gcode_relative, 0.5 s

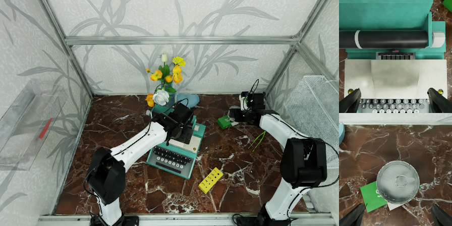R 498 -293 112, 63 1 -78, 2 -100 0, 95. L 356 41 153, 43 -16 -89, -35 -94 0, 97. Camera -79 74 873, 61 0 -79, 0 -100 0

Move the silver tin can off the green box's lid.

T1 G91 G1 X28.2 Y0.0 Z-29.3 A0.0 B-0.4 C0.1 S96.1
T2 G91 G1 X14.1 Y-7.9 Z-31.8 A-0.2 B-0.3 C-0.4 S96.6
